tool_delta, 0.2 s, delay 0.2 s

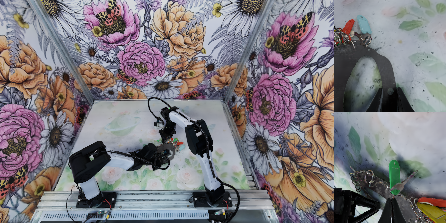R -27 837 454, -31 90 -31, 67 43 60, 2. L -16 871 343, 70 67 24, 27 6 -96, 19. Camera 885, 0 76 65, 100 0 0

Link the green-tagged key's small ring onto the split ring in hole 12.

R501502496500502500498 L496499501499499500481
